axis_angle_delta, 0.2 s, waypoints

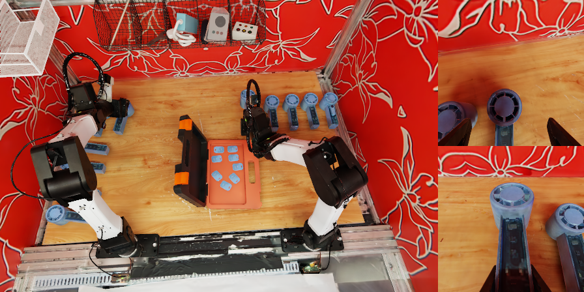R 442 -132 88, 85 5 -53, 5 -100 0, 30. L 505 379 122, 78 -11 -62, -16 -99 -2, 80. Camera -103 5 888, 47 -1 -88, -3 -100 0

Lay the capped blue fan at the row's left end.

right position: 0.0 0.0 0.0; rotation: 0.07 -0.93 0.36 0.8; gripper: 0.0
left position: 0.5 0.7 -1.3; rotation: 0.03 0.33 0.94 1.3; gripper: 8.1
